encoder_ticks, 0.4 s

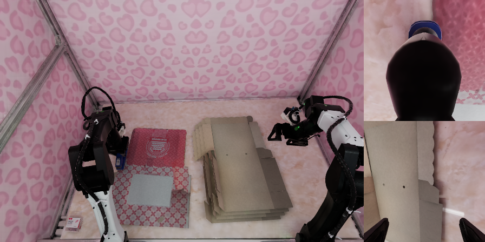R joints -13 108 89 -63 -26 -8, 395 -319 125, 23 39 -89, -1 -91 -41, 89. L joints 8 123 101 -69 1 11, 406 368 60, -3 0 -100, -4 -100 1, 25. Camera -100 65 897, 63 2 -78, -3 -100 -5
1899,3274,3060,1336,1752,1954,89,2143,3449,3197,1263,2056,2178,25

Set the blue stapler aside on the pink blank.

1899,3274,3060,1336,1752,1954,89,2202,3523,3330,1204,2057,2273,19
